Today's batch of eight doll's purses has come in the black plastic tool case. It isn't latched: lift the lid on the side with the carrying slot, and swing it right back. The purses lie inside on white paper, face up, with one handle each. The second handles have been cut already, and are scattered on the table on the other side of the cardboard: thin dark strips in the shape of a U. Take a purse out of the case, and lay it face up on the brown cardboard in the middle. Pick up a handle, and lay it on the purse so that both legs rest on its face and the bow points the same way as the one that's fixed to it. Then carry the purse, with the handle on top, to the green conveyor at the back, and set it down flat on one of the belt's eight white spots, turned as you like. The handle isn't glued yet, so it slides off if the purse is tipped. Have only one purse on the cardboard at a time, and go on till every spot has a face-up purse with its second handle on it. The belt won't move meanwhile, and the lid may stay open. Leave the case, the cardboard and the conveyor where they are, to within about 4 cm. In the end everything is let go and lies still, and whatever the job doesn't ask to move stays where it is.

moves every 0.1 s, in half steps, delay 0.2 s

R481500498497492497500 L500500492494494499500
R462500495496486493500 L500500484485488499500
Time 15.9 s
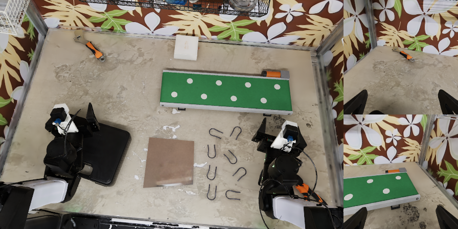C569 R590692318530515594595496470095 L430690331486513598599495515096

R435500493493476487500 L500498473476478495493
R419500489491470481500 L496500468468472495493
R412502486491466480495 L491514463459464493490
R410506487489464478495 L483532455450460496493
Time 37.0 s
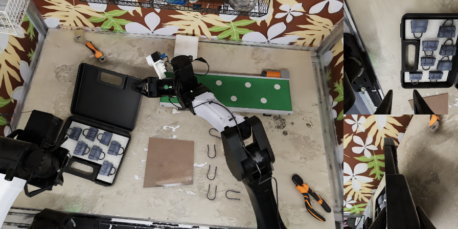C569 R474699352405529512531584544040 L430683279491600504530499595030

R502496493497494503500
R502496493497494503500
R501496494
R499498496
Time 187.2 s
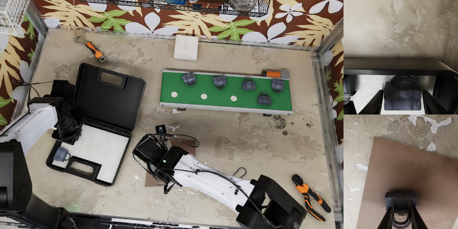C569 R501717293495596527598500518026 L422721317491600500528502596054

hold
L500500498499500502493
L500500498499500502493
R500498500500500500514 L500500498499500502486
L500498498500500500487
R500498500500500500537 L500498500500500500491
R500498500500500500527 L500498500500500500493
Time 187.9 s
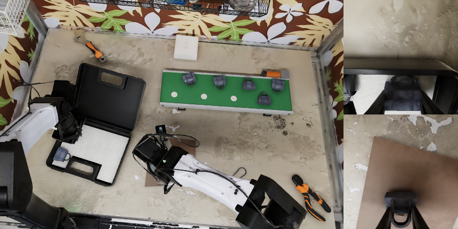C569 R501717293495596527598500518033 L423721317490599500528503596045

R499500506500500500514 L500482498500500500493
R498502509 L500470500
R497502511 L500466500
R496504509 L499458504
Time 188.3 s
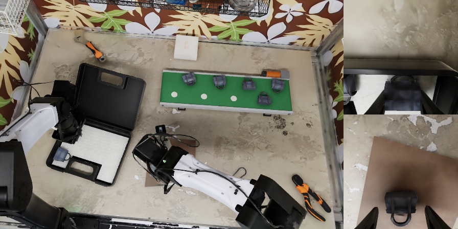C569 R501717293495596527598500518065 L423721316490599499528503596045

R498504509 L500454508
R498506507 L500454510506500499490
R498508507 L501456512506500499490
R498508507 L500458510506500499490
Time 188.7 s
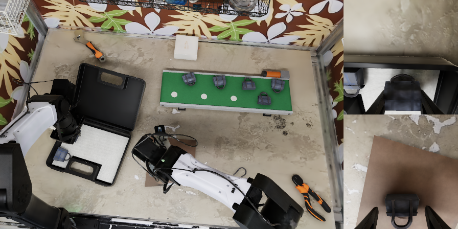C569 R501718293496596527598499518065 L422719315490599497528506596045

R499510506 L500458510506500499490
R499510506 L500458508506500499490
R501510504 L500464510508500498490
R503508503 L502470510508500498490
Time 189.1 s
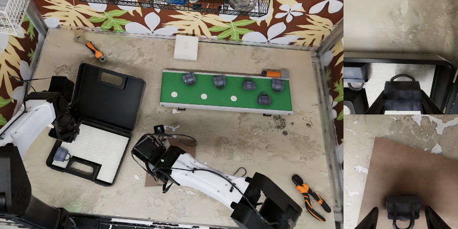C569 R500719294495596527598500519065 L422715315490599497528506596045

R503506503 L502474510508500498490
R505504503 L500476510508500498490
R505504503 L501476512508500498490
R506506501 L501476512508500498490
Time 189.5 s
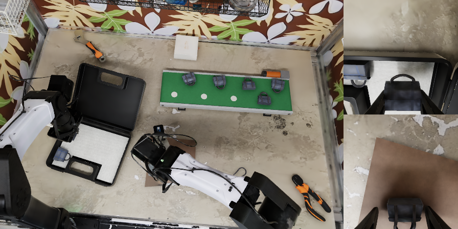C569 R500720294495596527598500519065 L422714315490599496528506596045

R506506501 L503478512508500498490
R506504499 L502488508
L502496501
hold
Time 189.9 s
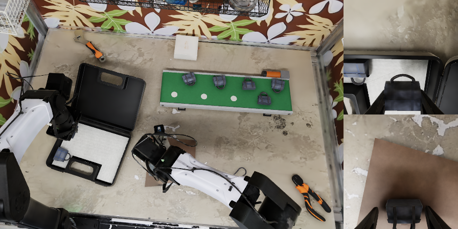C569 R500720294495596527598500518065 L422712316490599500528503596045

hold
hold
hold
hold
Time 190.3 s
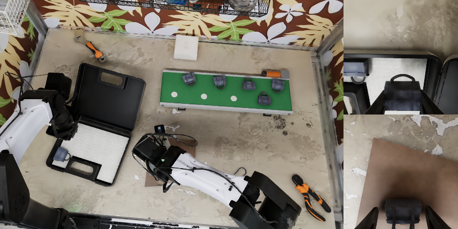C569 R500720294495596527598500518065 L423711316490600500528503596045

R500500500500500502493
R500500500500500502493
R500498500500500502486
R497496503500500502488
R494494501500500502493
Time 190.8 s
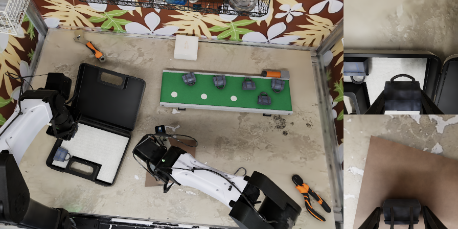C569 R501721294495596527598500518056 L423711316490600500528503596045

R496494501
R496494501
R496494501
R496494501
R496494501500500502493
R496494501500500502493
R496494501500500502490 L517502496500508500490
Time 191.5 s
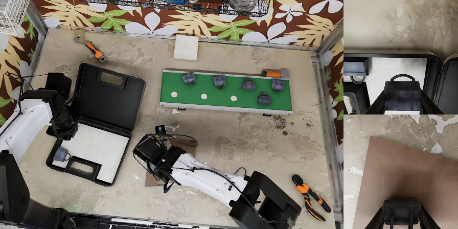C569 R501721294495596527598500518046 L423711316490600500528503596045

R496494501500500502493 L536502489500516500490
R497480503502500501493 L559502482500524500490
R499466504 L572502474500530500490
R519456520 L575502471500532502490
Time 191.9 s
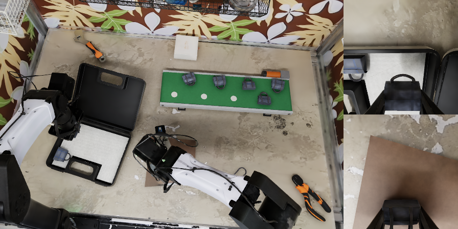C569 R501721294495596527598500518044 L426711316490600501533503595045

R539452536 L575504470500532502490
R558456552500502500490 L573504470499530502490
R565464556 L571504470499530502490
R562472553 L569504471500530502490
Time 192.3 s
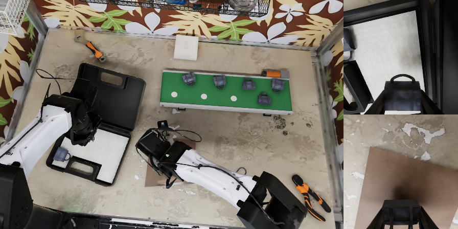C569 R504716298495596528599501517044 L440711312491600503550502587045

R561474549500496498490 L569504471500530502490
R560472551 L569504469500530502490
R558468554 L569504471500530502490
R559468556500496502490 L570504473500528502490
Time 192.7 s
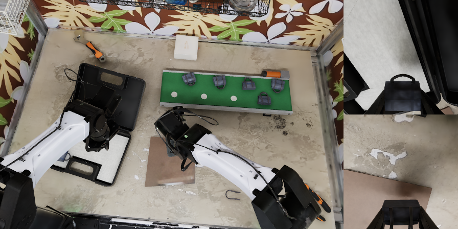C569 R515713308496596527599500514044 L453711308492600504565502576045

R558468554 L571504477500528502490
R556468554 L573504480500528502490
R556472552500494502490 L574506482499530502490
R558476552 L573510480499530504490
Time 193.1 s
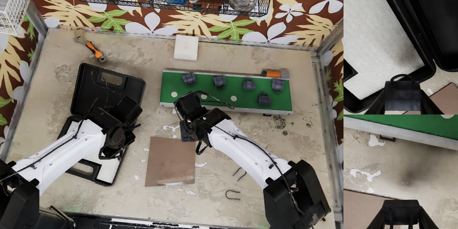C569 R527708320496596528599501512044 L467710303494600506579501561045

R560486551 L573512478499530504490
R560494551498494499490 L572514476499532504490
R558506552495494497490 L573514478499532504490
R557518550493496498490 L573516478499534504490
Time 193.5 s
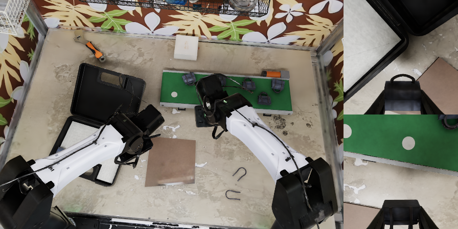C569 R536703329495595530599502511044 L479711300495600507587501549045

R557524550491496498490 L573518478499534504490
R560522551491496498490 L573520478499534504490
R558520554494496499490 L573520478499534504490
R555518550494494499490 L555530482499528504490
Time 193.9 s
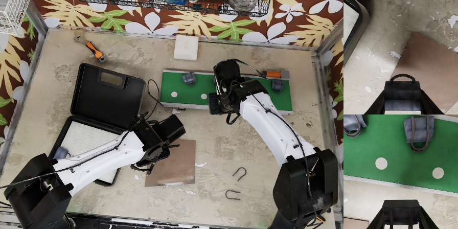C569 R547702338496595530600501510044 L491712296496600508594501533045

R547520542494494499490 L536536487499522504490
R537522532492494500490 L519538493499514504490
R526530523492494500490 L510534500501510504490
R518536516492496500490 L508530500500506502490
